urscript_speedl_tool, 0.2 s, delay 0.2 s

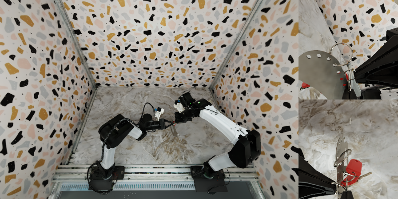R 197 707 416, -30 94 17, 93 25 26, 1. L 166 727 409, 98 6 17, 12 -91 -39, 2. Camera 874, 2 76 64, 100 -3 0

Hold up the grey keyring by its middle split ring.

speedl(in_tool([0.000, 0.000, 0.000, 0.00, 0.00, 0.00]), a=5) # right
rq_move(255) # right
speedl(in_tool([0.001, -0.002, 0.001, 0.00, 0.00, 0.01]), a=5) # left
rq_move(255) # left
